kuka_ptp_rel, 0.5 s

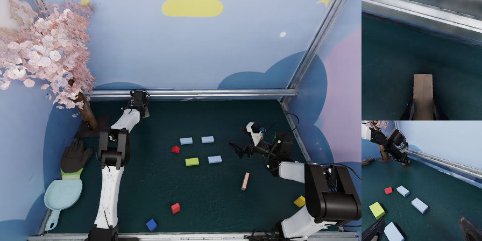R joints -4 91 34 41 -52 -13, 387 -201 149, 65 73 -19, 74 -67 -2, 95. L joints -7 149 125 -26 -18 -19, 642 280 23, 63 24 -74, 33 -94 -2, 24. Camera -112 56 876, 63 -1 -77, -1 -100 0

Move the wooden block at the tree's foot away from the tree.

R: GRIP(95.6)
L: PTP_REL {A1 -0.04, A2 0.17, A3 -0.20, A4 0.38, A5 -0.02, A6 0.01}
L: GRIP(0.0)
